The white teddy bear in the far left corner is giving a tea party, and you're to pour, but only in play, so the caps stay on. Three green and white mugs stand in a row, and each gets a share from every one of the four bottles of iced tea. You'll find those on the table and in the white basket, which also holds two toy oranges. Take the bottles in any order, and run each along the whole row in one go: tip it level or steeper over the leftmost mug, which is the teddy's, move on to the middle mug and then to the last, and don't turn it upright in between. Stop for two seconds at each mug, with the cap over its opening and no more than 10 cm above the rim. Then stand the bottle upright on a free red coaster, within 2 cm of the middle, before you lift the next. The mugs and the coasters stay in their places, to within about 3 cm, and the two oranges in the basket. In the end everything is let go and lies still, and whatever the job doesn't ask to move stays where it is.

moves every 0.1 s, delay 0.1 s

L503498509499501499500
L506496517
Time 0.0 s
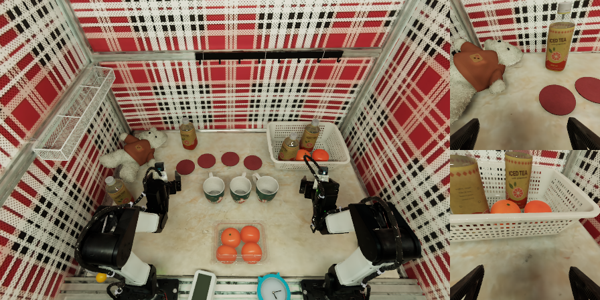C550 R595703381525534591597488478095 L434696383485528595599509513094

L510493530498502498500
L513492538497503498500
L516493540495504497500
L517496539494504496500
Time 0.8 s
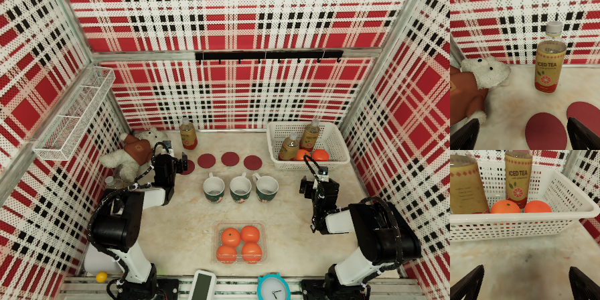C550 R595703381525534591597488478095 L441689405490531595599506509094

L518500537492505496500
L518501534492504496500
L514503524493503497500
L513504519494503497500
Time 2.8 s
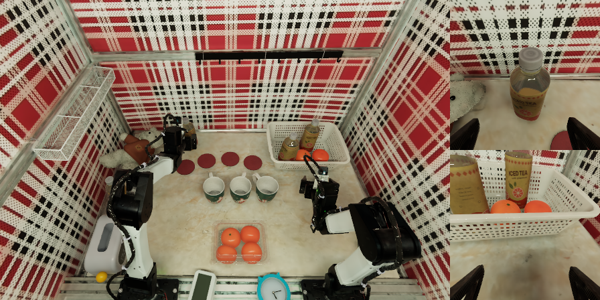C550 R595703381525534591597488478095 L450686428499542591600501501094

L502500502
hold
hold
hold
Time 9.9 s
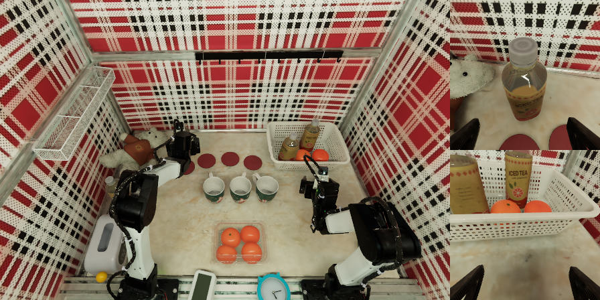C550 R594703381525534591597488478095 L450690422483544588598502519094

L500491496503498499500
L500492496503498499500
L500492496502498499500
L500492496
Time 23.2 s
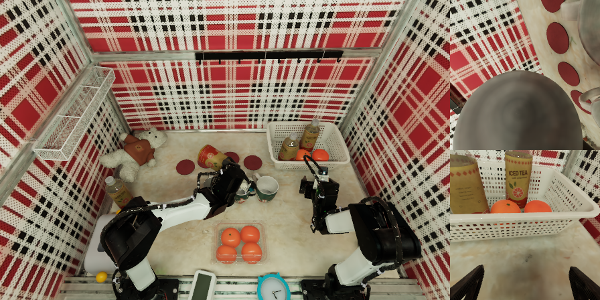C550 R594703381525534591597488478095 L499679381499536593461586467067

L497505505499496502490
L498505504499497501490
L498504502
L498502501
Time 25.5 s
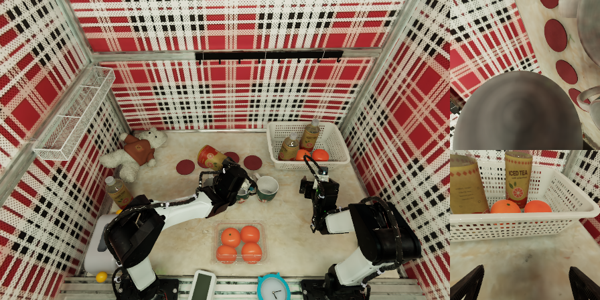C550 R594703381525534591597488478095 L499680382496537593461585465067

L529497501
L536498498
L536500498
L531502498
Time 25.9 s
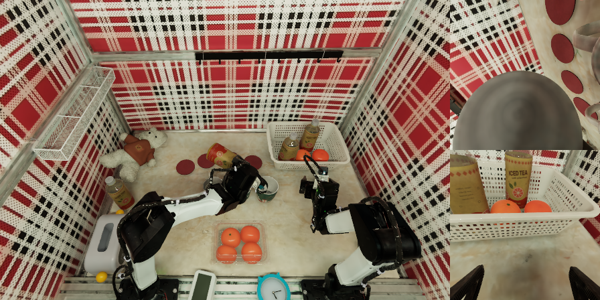C550 R594703381525534591597488478095 L512678383498536593462586467067

L519504498498497502490
L513505498498497502490
L510505498499497502490
L510504498499497502490
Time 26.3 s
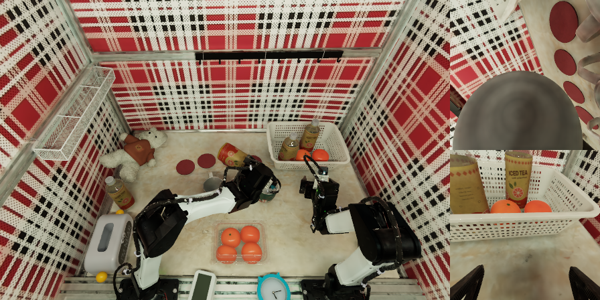C550 R594703381525534591597488478095 L520678383498536593462586466067

L510505497499498502490
L507504497499498502490
L504503498499498502490
L504503498500498502490
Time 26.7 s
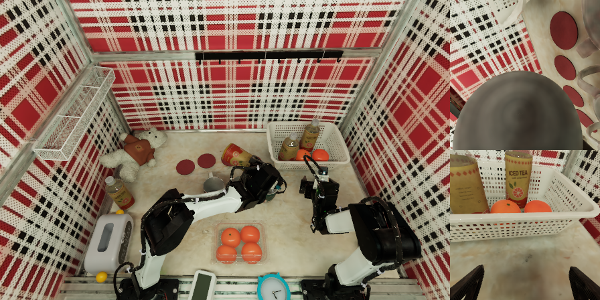C550 R594703381525534591597488478095 L523679383498537593462586465067

L504503498500498502490
L505503498
L504503498
L501502498
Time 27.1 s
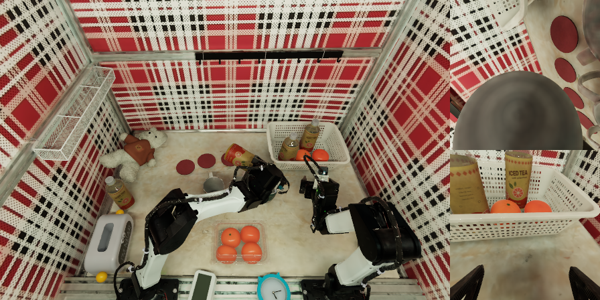C550 R594703381525534591597488478095 L526679383498536593462586465067

L498502498
L497502498499498502490
L497502498
L497502498
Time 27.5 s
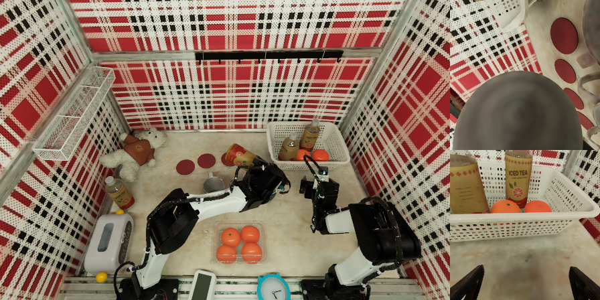C550 R594703381525534591597488478095 L526679383497537593462586465067

L497502498
L498502498
hold
hold
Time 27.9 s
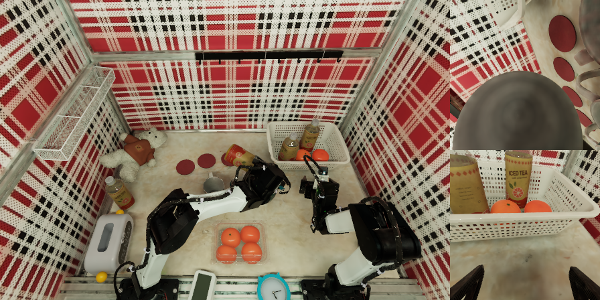C550 R594703381525534591597488478095 L526680382496537593461585464067

hold
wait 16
L495497506499499495490
L490494511497499490490
L484489517495499482490
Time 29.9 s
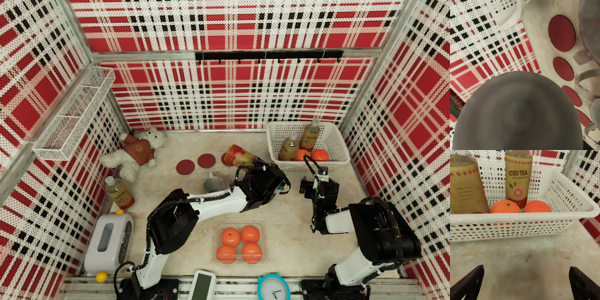C550 R594703381525534591597488478095 L526680382496538593463585464067

L478485522493499477490
L474479523492498473490
L475472520493499470490
L479471517493500469490
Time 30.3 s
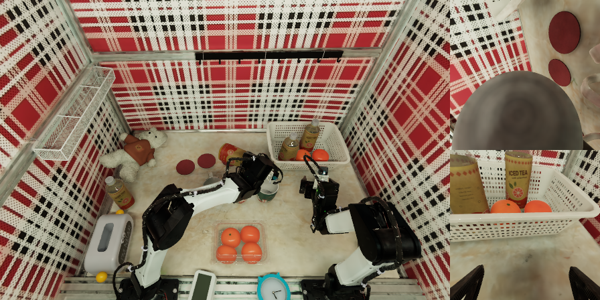C550 R594703381525534591597488478095 L517680391499546589482587455067

L482474515493501468490
L482480514492501469490
L482484514492501469490
L482486513492501469490
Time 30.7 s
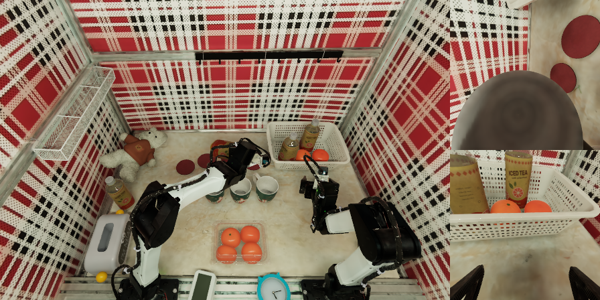C550 R594703381525534591597488478095 L510677399508551586508585448067

L482486513492502469490
L482487512492502469490
L483487511493502469490
L484487510493502468490
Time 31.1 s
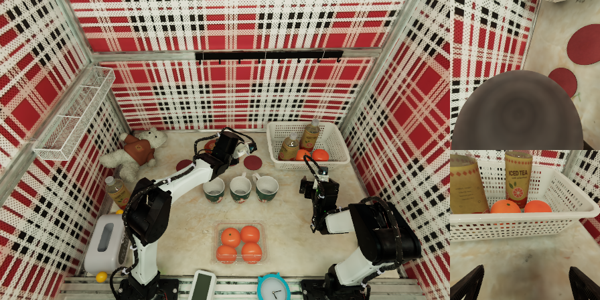C550 R594703381525534591597488478095 L501679406518556581531575441067

L486485510494502468490
L487482511495502467490
L488481512496502467490
L488484512496503467490
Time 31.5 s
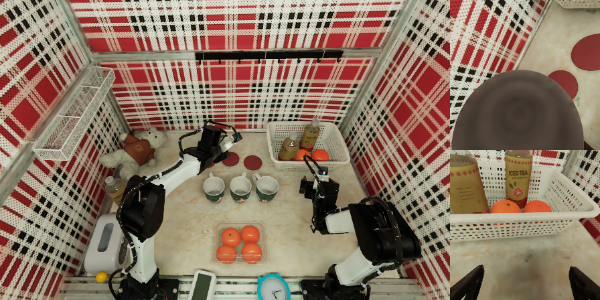C550 R594703381525534591597488478095 L492680411528557577552558438067

L488487512495503467490
L489492512494504468490
L489496512494504468490
L490503511493504469490
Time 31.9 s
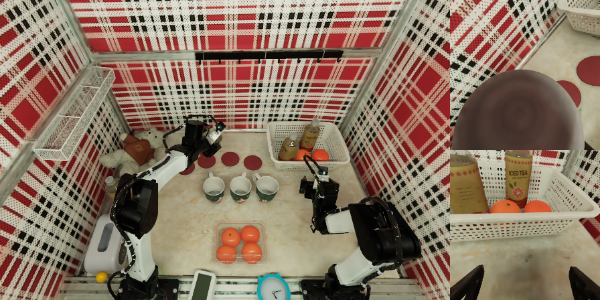C550 R594703381525534591597488478095 L484678417540552576569538438067

L490507511492505469490
L492509508493505472490
L494509506494505475490
L497513503496505480490
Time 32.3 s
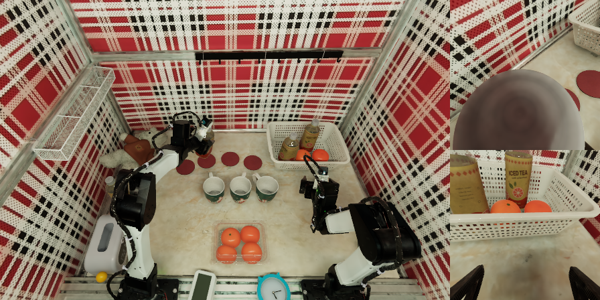C550 R594703381525534591597488478095 L477684422549548573577514438067

L499517501497505483490
L501513499499505487490
L503512497500505491490
L503509497501505493490
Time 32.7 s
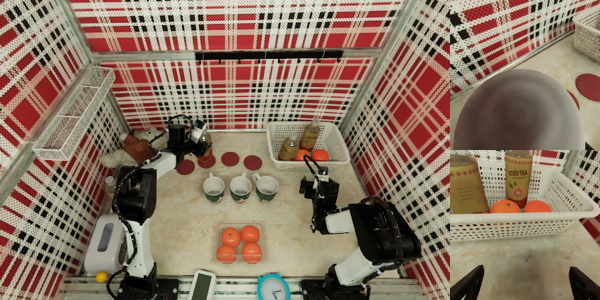C550 R594703381525534591597488478095 L475691423553547571579503439067

L505502497503505494490
L504499496503505495490
L503498496502505496490
L503496496502505496490
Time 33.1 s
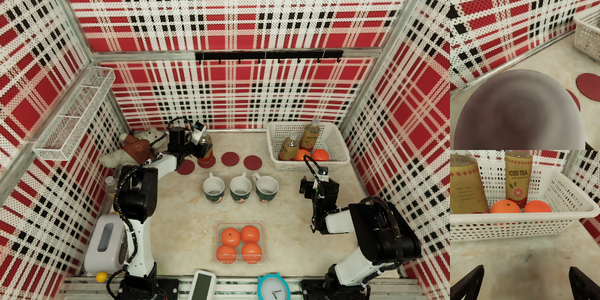C550 R594703381525534591597488478095 L476693423554545571579502439067

L504496496502505496490
L503496496502505496490
L503503496502504497490
L503509497501503498490
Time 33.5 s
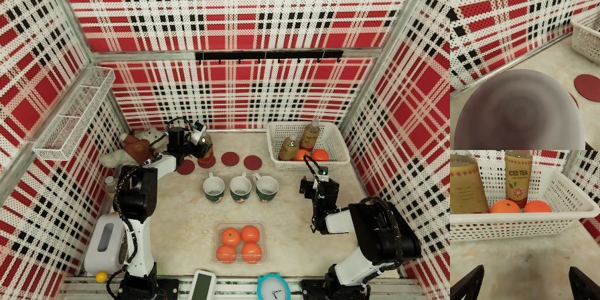C550 R594703381525534591597488478095 L476692423557543570578501437067

L503509498
L502510499
L502509499
L502509499
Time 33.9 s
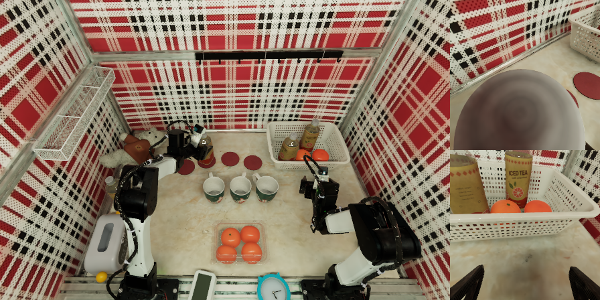C550 R594703381525534591597488478095 L476695423557542570577501436067

L502508499
L502508499
L502509499
L501507499
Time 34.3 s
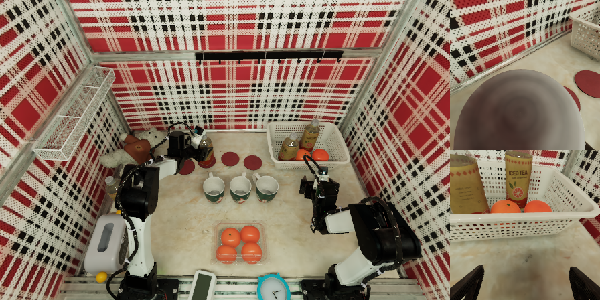C550 R594703381525534591597488478095 L476697423558542570577501436067

L501506498
L501507498
L501507498
L501507498
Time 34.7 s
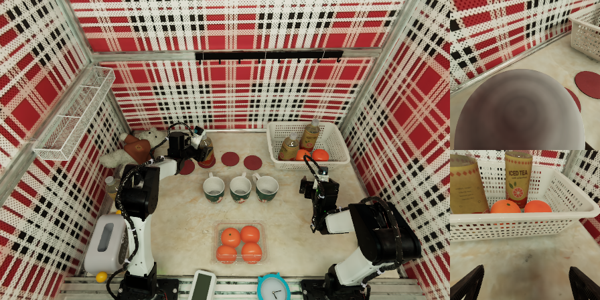C550 R594703381525534591597488478095 L476697423558541571577501436067

L501507498
L501507498
L501506498
L501506498
L501506498
L501506498
L501506498
L501506498
L501506498
L501506498
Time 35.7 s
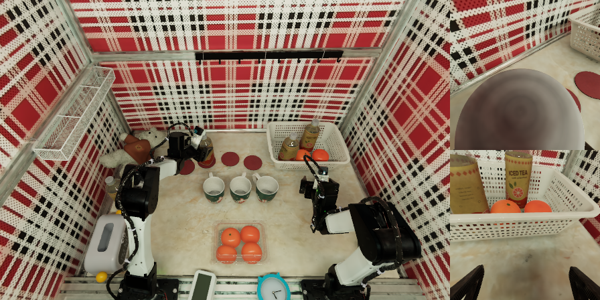C550 R594703381525534591597488478095 L476697423558540571577501436067

L500506498
L500506498
L500505499
L499505499
L499505499
L499505499
L500505499
L500505499
L500505499498500500528
L499505499498500500528
L499504499498500500524
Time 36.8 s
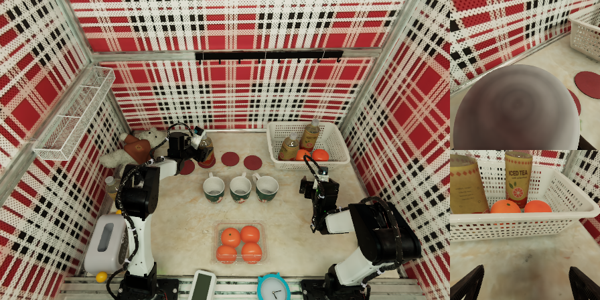C550 R594703381525534591597488478095 L476700423558542570577500436093

L500493500
L500490500
L500490500
L494479494
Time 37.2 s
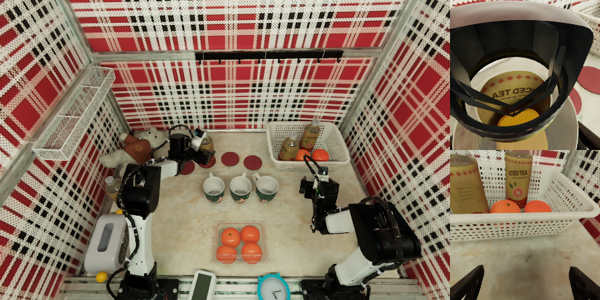C550 R594703381525534591597488478095 L476701422558543569577499436094

L489469487
L481457479501497500500
L475444477503495500500
L472443479503489500500
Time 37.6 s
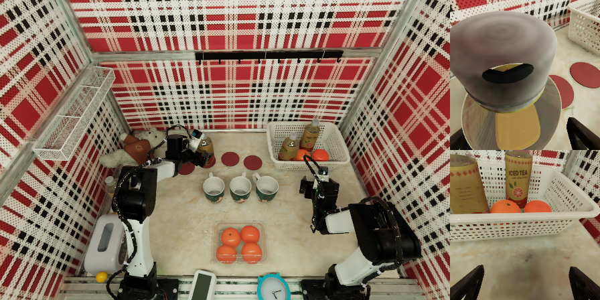C550 R594703381525534591597488478095 L472696416557546568578496437094

L470451481502483501500
L470468483499477501500
L469481485497473501500
L469486487496471501500
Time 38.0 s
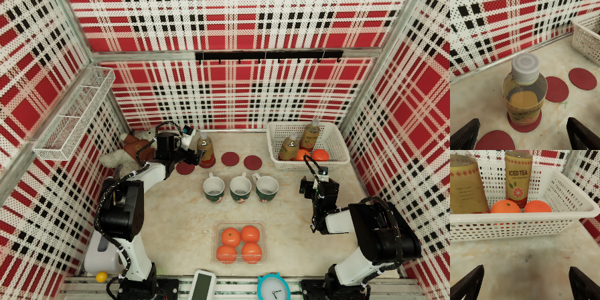C550 R594703381525534591597488478095 L464686409544548576587497451094

L469485489497470501500
L470483489499470500500
L469483488500470500500
L468484487500469500500
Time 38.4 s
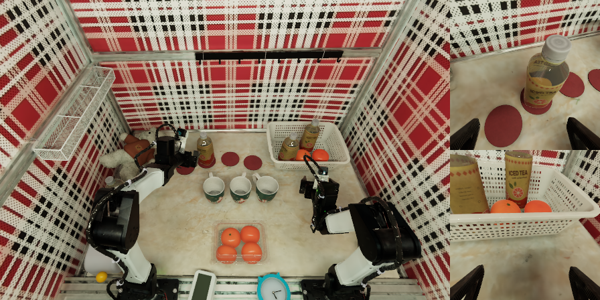C550 R594703381525534591597488478095 L457686404523555580597496475094

L468485486501469500500
L468485485501468501500
L467486484502468501500
L466486483502468501500
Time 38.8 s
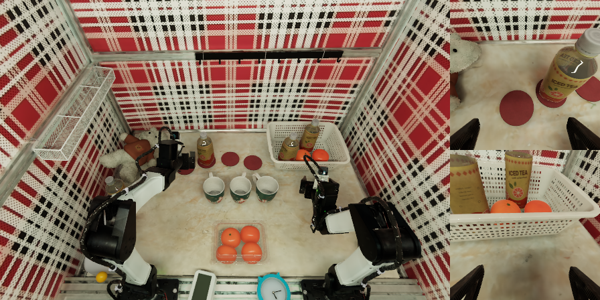C550 R594703381525534591597488478095 L451686399501558581600497501094

L465488482502468501500
L465488480503467501500
L466488479503467501500
L465489477504467502500
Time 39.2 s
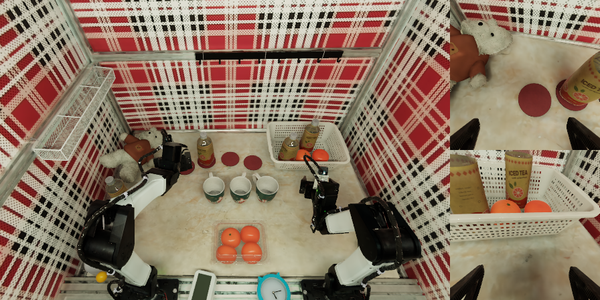C550 R594703381525534591597488478095 L443687393478560576596499528094

L465489477504467502500
L464488476505467503500
L465487476506468503500
L465486476507468504500
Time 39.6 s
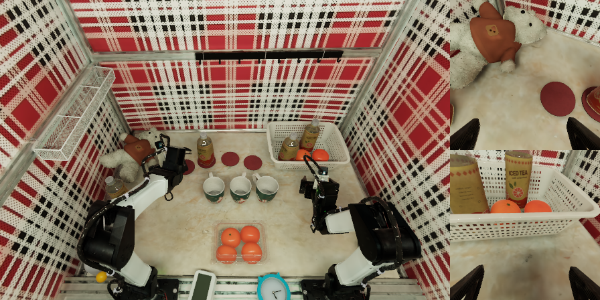C550 R594703381525534591597488478095 L435689386456561566584502554094

L465486477507468505500
L466486477507468505500
L466488478507468506500
L465492476507468507500
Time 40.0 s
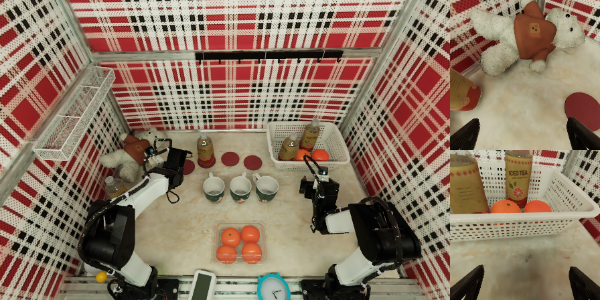C550 R594703381525534591597488478095 L427689379439559552566502575094

L465493473506469508500
L464492472506469509500
L464490474507470510500
L471489480507477509500
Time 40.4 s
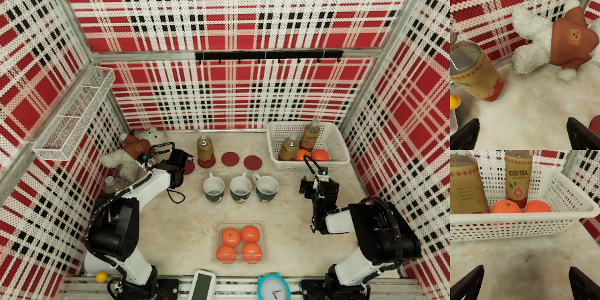C550 R594703381525534591597488478095 L419691373425556535543502590094

L474488481506480510500
L477487484505483509500
L478487486505484509500
L480487488504487509500
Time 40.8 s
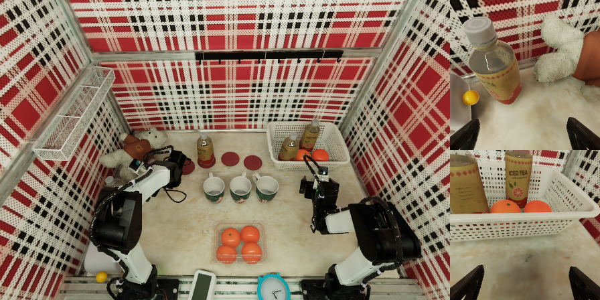C550 R594703381525534591597488478095 L414692368418552523527501596094

L484487491503490509500
L486487493503492509500
L486487494503492509500
L486487493503492508500
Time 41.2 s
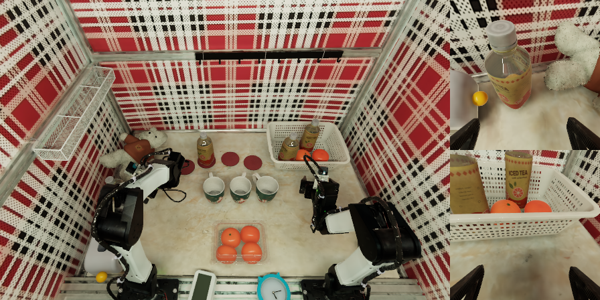C550 R594703381525534591597488478095 L411692365415550517519499598094

L486486493502492508500
L487486494502493508500
L489487496501495508500
L491487498500497507500
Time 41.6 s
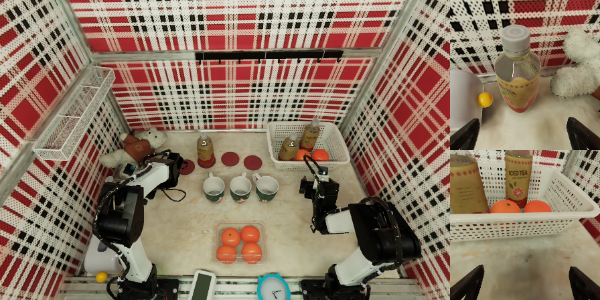C550 R594703381525534591597488478095 L409692363413548512513498599094

L492487499500498507500
L493487500500499507500
L493487500500499507500
L493488501500499507500
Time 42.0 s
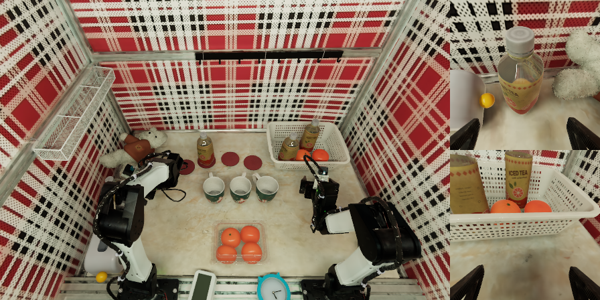C550 R594703381525534591597488478095 L409691363412547512512498599094

L494490501500499505500
L496493500500499504500
L498496499
hold
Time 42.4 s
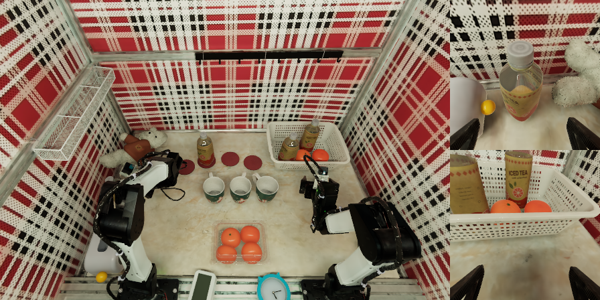C550 R594703381525534591597488478095 L407688363410542511511498599094

hold
hold
hold
L494505501
L486509502500501498500
